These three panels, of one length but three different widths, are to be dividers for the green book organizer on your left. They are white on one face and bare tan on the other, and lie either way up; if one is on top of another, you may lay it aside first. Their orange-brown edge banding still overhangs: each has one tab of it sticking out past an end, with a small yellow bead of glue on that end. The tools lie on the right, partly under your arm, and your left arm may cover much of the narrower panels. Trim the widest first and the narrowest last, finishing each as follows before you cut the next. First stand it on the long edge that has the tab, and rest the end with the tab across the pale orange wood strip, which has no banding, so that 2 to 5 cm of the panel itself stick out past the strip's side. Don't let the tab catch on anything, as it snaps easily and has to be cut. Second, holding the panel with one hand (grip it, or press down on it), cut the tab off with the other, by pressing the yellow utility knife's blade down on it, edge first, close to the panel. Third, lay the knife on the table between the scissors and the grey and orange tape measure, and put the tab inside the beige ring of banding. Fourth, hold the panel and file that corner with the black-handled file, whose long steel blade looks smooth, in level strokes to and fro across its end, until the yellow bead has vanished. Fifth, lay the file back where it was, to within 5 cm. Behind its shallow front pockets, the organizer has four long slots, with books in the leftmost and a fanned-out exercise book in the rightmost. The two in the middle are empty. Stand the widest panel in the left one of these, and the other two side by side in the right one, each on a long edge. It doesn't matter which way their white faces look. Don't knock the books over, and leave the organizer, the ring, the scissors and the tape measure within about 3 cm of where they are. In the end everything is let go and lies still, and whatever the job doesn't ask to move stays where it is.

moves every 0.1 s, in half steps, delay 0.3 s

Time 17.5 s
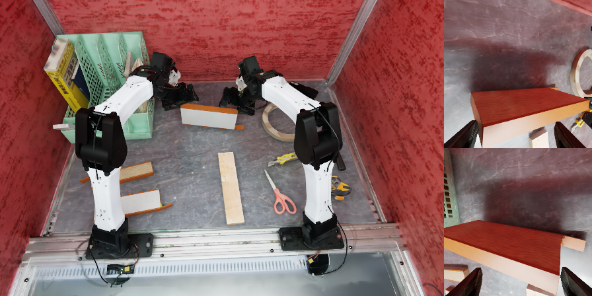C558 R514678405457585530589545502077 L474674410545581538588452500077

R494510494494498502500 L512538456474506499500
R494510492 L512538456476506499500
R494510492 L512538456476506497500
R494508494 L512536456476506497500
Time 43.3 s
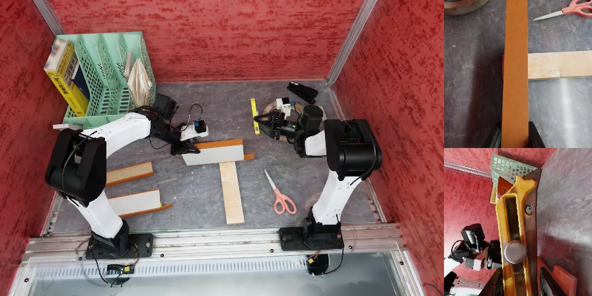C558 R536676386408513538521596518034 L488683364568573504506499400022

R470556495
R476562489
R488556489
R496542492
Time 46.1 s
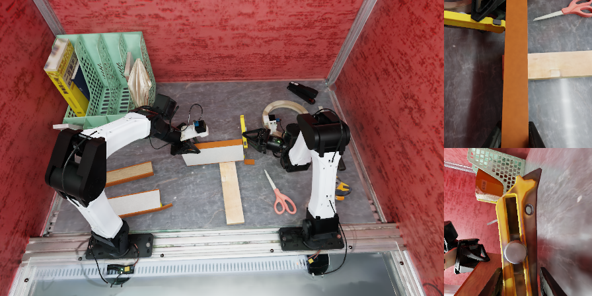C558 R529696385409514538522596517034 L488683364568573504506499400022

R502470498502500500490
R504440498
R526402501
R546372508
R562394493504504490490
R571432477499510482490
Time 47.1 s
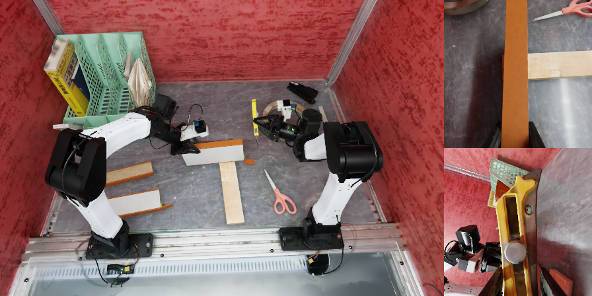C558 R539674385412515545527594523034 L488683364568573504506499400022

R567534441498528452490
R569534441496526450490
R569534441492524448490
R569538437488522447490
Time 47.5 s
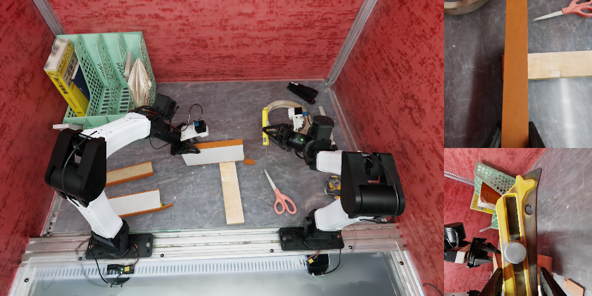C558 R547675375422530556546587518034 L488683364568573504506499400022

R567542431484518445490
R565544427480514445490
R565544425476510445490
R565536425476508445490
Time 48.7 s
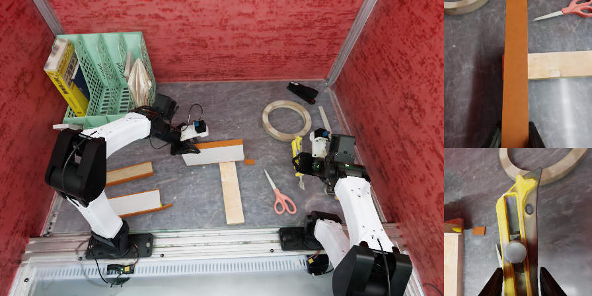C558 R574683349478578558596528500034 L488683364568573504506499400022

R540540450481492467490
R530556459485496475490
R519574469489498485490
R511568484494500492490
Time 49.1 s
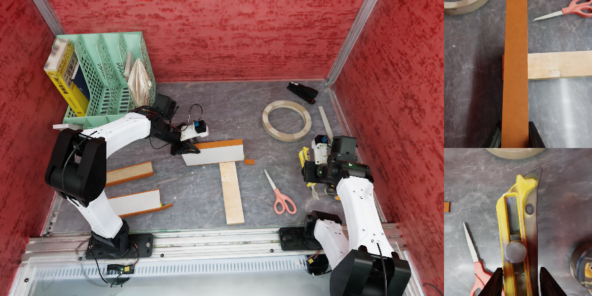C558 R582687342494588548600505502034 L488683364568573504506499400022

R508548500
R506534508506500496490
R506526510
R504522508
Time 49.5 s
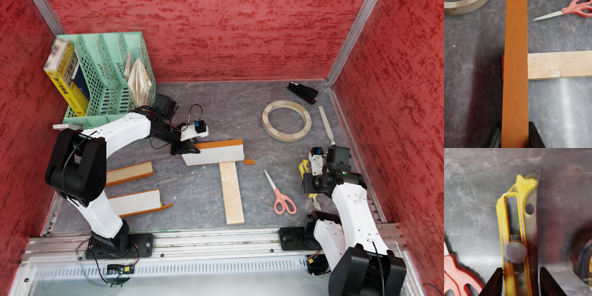C558 R584698336500591541600498504034 L488683364568573504506499400022

R502514506
R502510504
R502510502
R500514500
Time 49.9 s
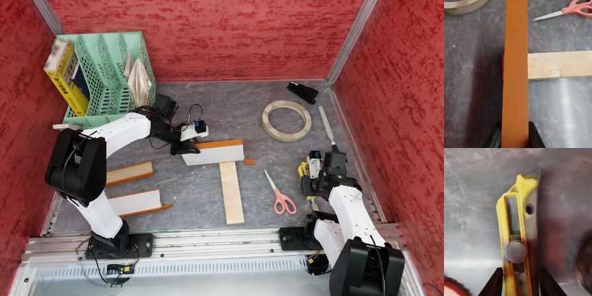C558 R585704337502590543600496504034 L488683364568573504506499400022

R500518498
R500518498
R500510498
hold
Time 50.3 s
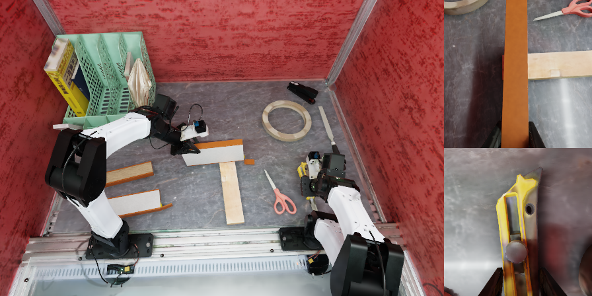C558 R585706338502590544600496504034 L488683364568573504506499400022

hold
hold
R498500496
R498502494
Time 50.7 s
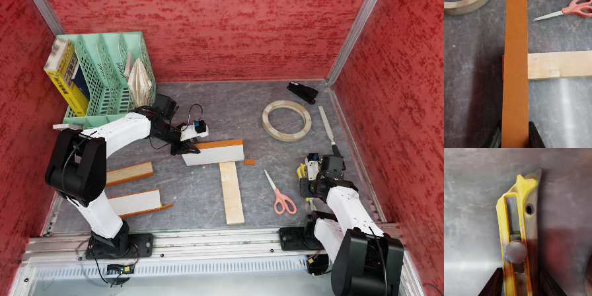C558 R585708338502590544600496504034 L488683364568573504506499400022

R498502494
R498502494
R498502494
R498502496
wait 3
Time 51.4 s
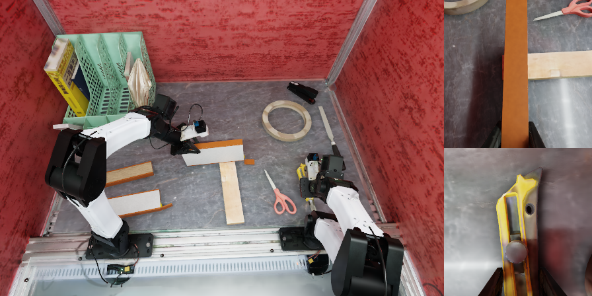C558 R585708338502590543600496504034 L488683364568573504506499400022

R500500500500500502516
R500500500500500502516
R498500500500500502515
hold
hold
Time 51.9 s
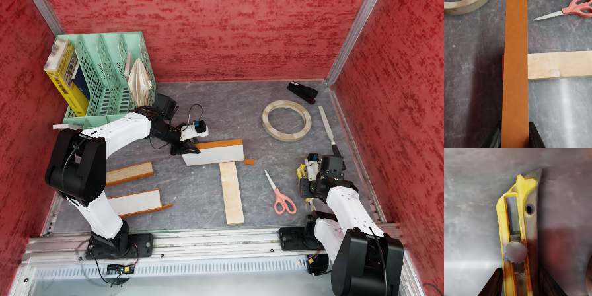C558 R585708337502590543600496504041 L488683364568573504506499400022

hold
R500460500
R500422498
R490412508498510506491
R478430509491518514491
R462476500481530523494
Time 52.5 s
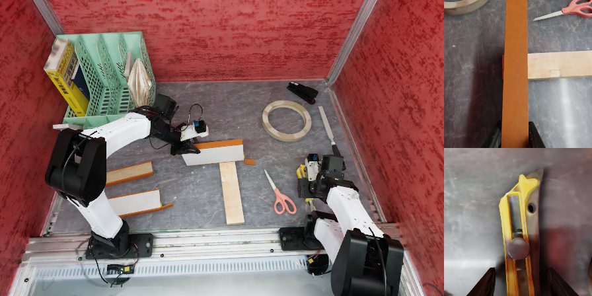C558 R585706337501590543600497504049 L488683364568573504506499400022

R454500500475540529500
R456502510479548531500
R457494522483552531500
R459488530487554529500
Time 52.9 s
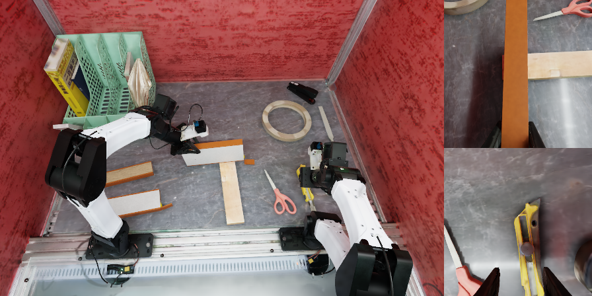C558 R581696341497590542600504498040 L488683364568573504506499400022

R454488534487554529500
R452486540489554530500
R452486542487554527500
R450486542487554527500
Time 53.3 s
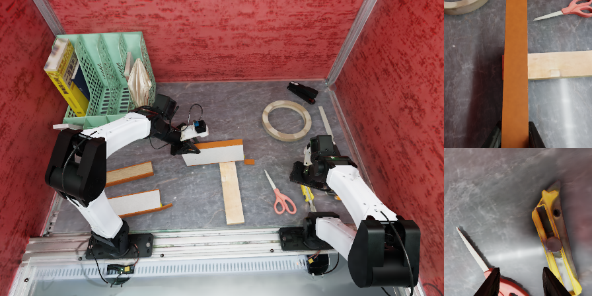C558 R573698342491595531596517476040 L488683364568573504506499400022

R450486540485554525500
R448488538483554525500
R450490538481554523500
R448490536479554523500
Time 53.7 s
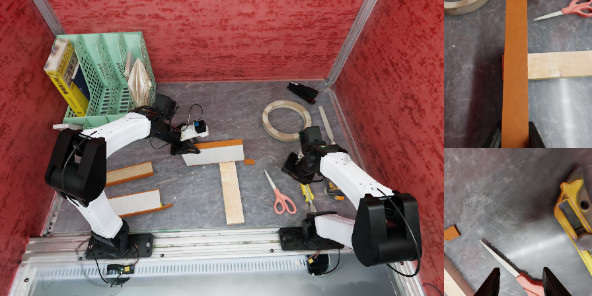C558 R566697346485596525584525453040 L488683364568573504506499400022

R448492536477554521500
R448492534477552519500
R449494532475552517500
R451494530473552515500
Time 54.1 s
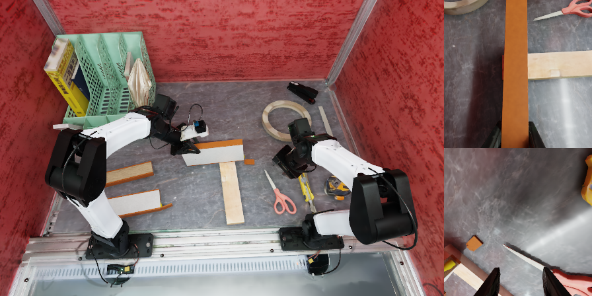C558 R558697351480596518567528431040 L488683364568573504506499400022

R451494530471552513500
R451496526470552511500
R451498520466552510500
R470500509474538505500
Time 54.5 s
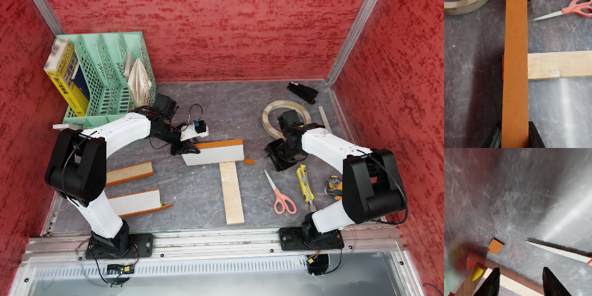C558 R550696356474596513547524415040 L488683364568573504506499400022

R474502505474536503500
R476500503474534503500
R472502507474532503500
R480502503480522501500
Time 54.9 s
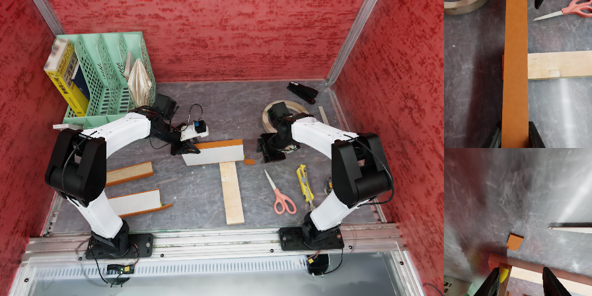C558 R543696361470595507526515405040 L488683364568573504506499400022

R484502499482520499500
R486502495482518499500
R484502499482518499500
R484504499482516499500
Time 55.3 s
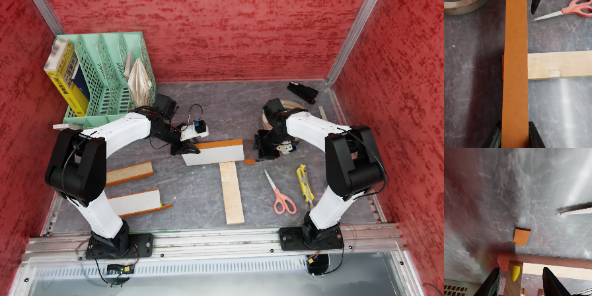C558 R539696364468595503513508401040 L488683364568573504506499400022

R484504499482516499500
R486504497482516497500
R490504494486512497500
R496504492488506495500
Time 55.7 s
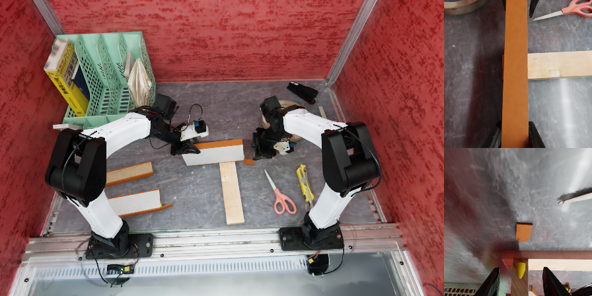C558 R537695365466594500505502400040 L488683364568573504506499400022

R500506490490504496500
R500506490492502496500
R500506492492502496500
R500506492494500496500
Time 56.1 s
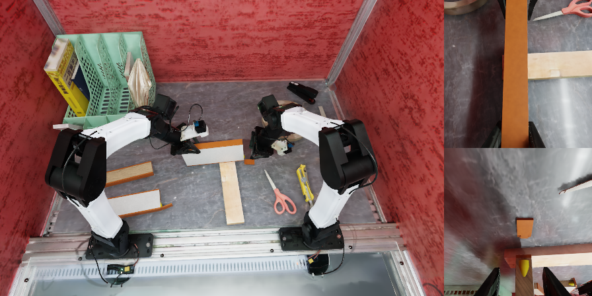C558 R535695365465594499500499400040 L488683364568573504506499400022

R500504492494500496500
R502502494
hold
hold
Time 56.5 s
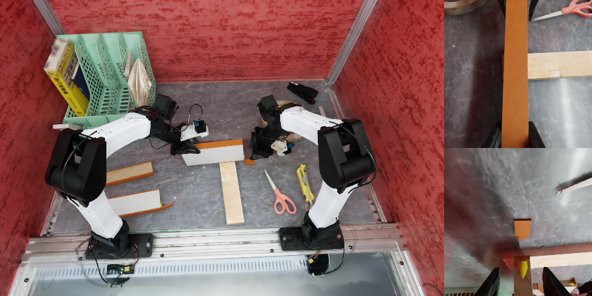C558 R535696365466594497499496400040 L488683364568573504506499400022

hold
hold
hold
hold
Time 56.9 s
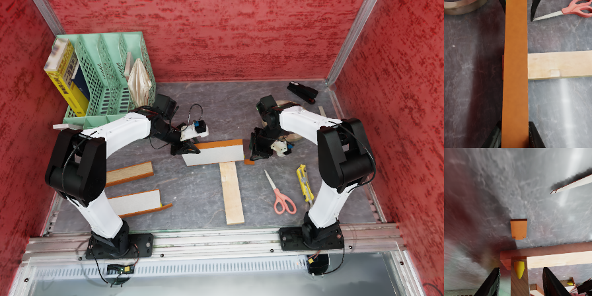C558 R535696364466594495499495400040 L488683364568573504506499400022

R496522502
R494540502
R492546500
R496548496
R500542498
R500538500
R500534500
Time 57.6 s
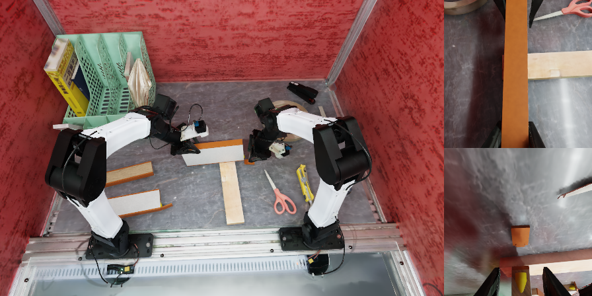C558 R534700364467594495499494400040 L488683364568573504506499400022

R502530498
R502524496
R502524496
R502524494
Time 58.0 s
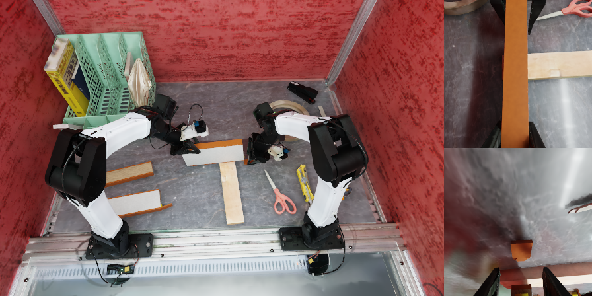C558 R534705365467594495499495400040 L488683364568573504506499400022

R502528494
R502526492
R502520492
R502514492
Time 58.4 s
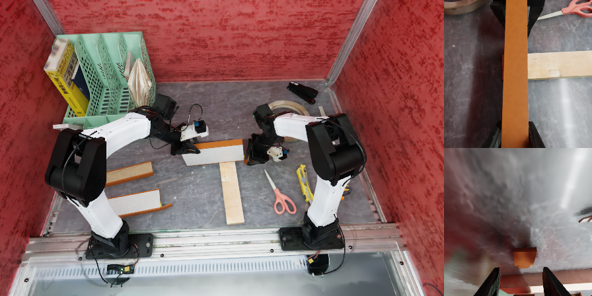C558 R534707365466594496499495400040 L488683364568573504506499400022

R502510492
R504510492
R504508492
R502504496
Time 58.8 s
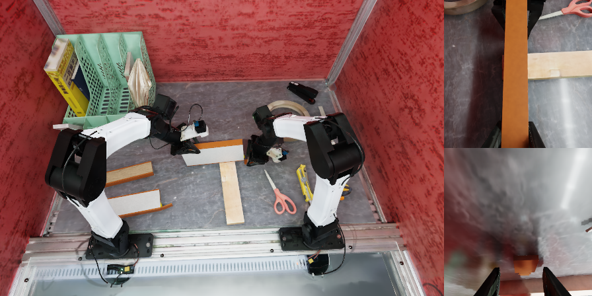C558 R534709365466594496499495400040 L488683364568573503506499400022

R502504496
R502504494
R502504494
R502504494
R502504494
R502504494
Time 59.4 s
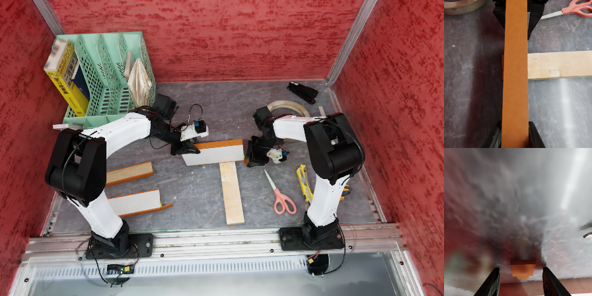C558 R534709365467594496499495400040 L488683364568573503506499400022

R502504496
R502504496
R502504496
R502504496500498498495
R502504496500498498495
R502504494498498500494
R500502492498498500494
R502502490496498500494
R503502488496500500494
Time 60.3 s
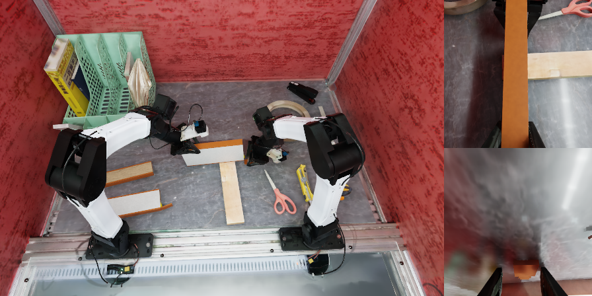C558 R534709365467594497499497400035 L488683364568573503506499400022

R503502488494500498494
R503502488494500498494
R503502488494500498494
R503502488494500498494
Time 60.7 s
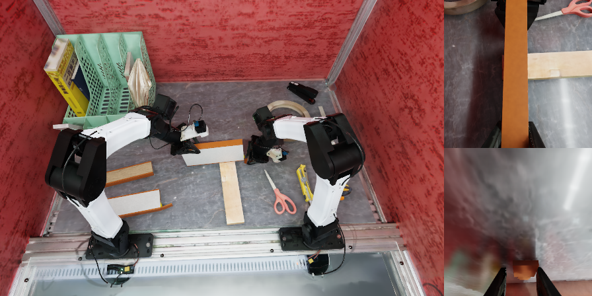C558 R534709366467594499499498400026 L488683364568573503506499400022

R502502490494500498494
R502502490496498498495
R502502490496498498495
R518460491496500498507
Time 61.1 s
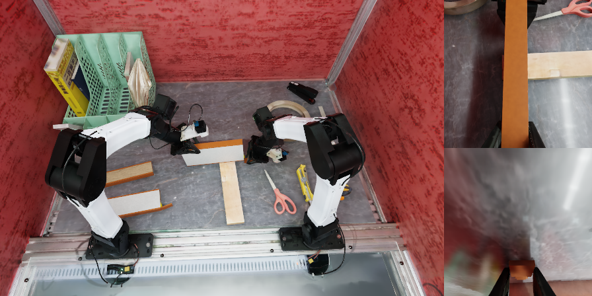C558 R534709366467594498499498400020 L488683364568573503506499400022

R536416492
R545392514502494498500
R543374560520490501500
R540400596534480499500
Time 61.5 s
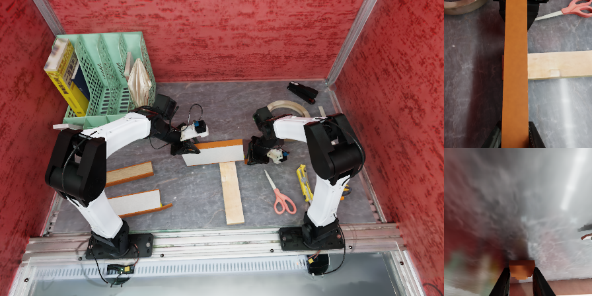C558 R535709362468595493499493400020 L488683364568573503506499400022

R544438602538474496500
R544466600536472492500
R547482608536470490500
R547484618539468488500
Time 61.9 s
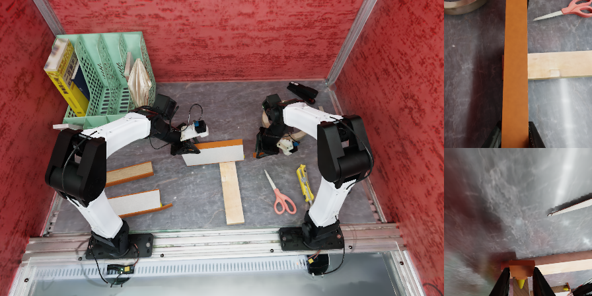C558 R542696366471595491504492400020 L488683364568573503506499400022

R547480622541468488500
R549474626543468486500
R551474626541468484500
R551476624539468484500
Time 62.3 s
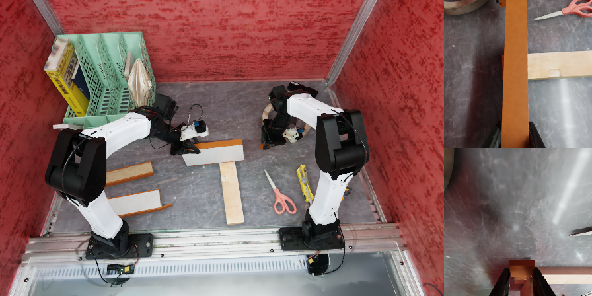C558 R549696376477597495517499401020 L488683364568573503506499400022

R553476626539468482500
R557476627537468482500
R557474625537470480500
R559474625535470480500
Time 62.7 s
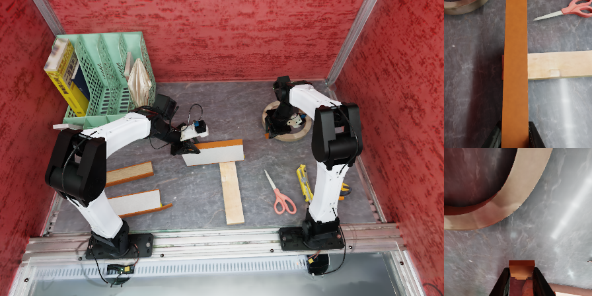C558 R555696388484599501532506405020 L488683364568573503506499400022

R561474625535468478500
R559474623533470477500
R555488613533474479500
R548500596529478481500
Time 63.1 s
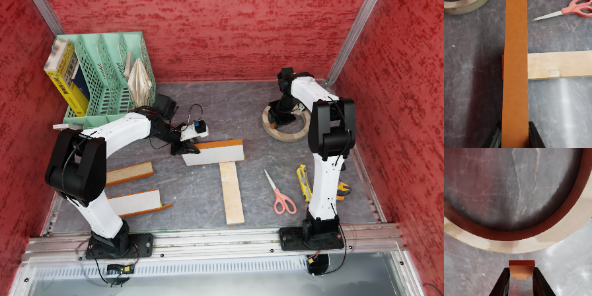C558 R561696401492599506546509412020 L488683364568573503506499400022

R537498578527484487500
R527500571526490491500
R521498567528496495500
R519498567530498497500
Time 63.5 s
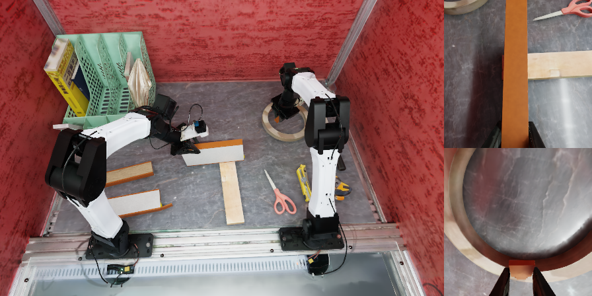C558 R567699409499600508558508419020 L488683364568573503506499400022

R517496563530500497500
R517500559526500497500
R517498559526500499500
R517496561526500499500
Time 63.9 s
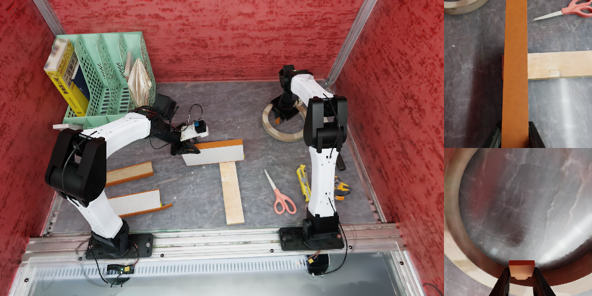C558 R568702410500600509561507421020 L488683364568573503506499400022

R517500559526502499500
R516502557526502499500
R516502557526502499500
R516496557526502499500
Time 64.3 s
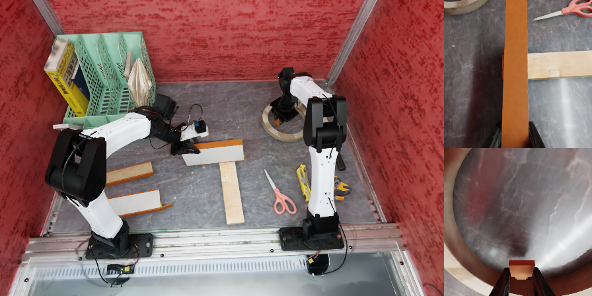C558 R568705411500600509561507421020 L488683364568573503506499400022

R515488559526502499500
R515484559526502499500
R516484557524502499500
R516484557524502499500
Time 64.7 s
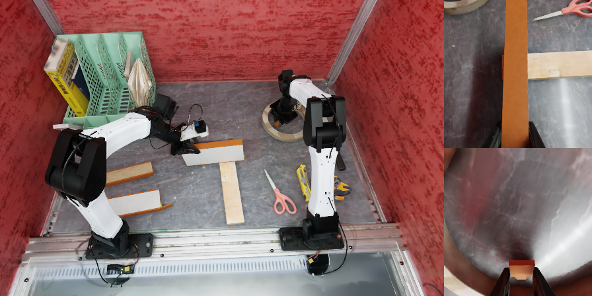C558 R568707411500600509561507421020 L488683364568573503506499400022

R516484557524502499500
R514482555524502499500
R510480548522500499500
R502482538518500499500
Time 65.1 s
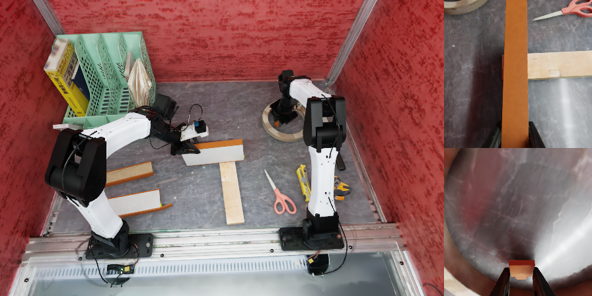C558 R568708411500599510561508421020 L488683364568573503506499400022

R499486528512500501500
R497488516508500500500
R498492508
hold
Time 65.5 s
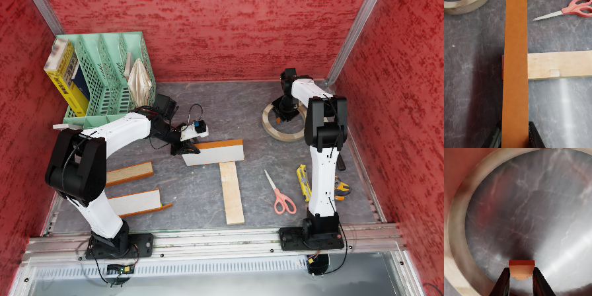C558 R570707416501598518560513421020 L488683364568573503506499400022

R498500496
R498500496
R498500496
R500500496
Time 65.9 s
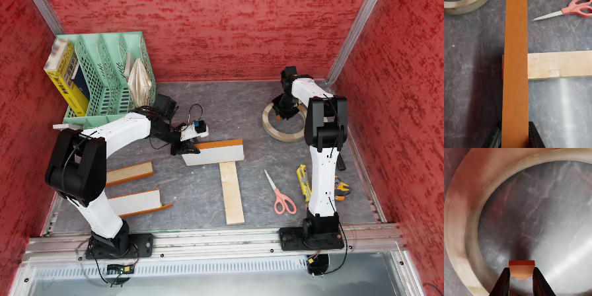C558 R570706418501598521560516422020 L488683364568573503506499400022

R500500496
R500500496
R498500496
R500500496
R500500496
R500500496498500500518
R500500496498500500518
R500500496498500500511
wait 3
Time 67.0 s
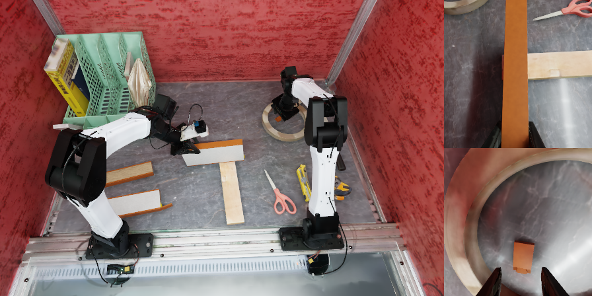C558 R570706418501598521560516422037 L488683364568573503506499400022

R500452498
R502406498
R523402483508488496505
R546418466514474493505
